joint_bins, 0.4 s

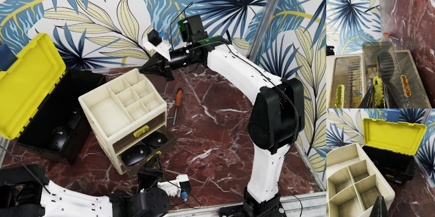R joints 19 108 100 -35 -62 -42, 394 -11 297, 4 94 -33, 100 -3 3, 0. L joints -87 94 33 34 -66 64, 171 -24 134, 92 -32 -21, -20 7 -98, 16. Camera -120 -7 774, 60 -8 -80, -13 -99 0

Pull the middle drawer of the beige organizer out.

128 128 128 127 128 127 0 110 140 152 80 114 90 0
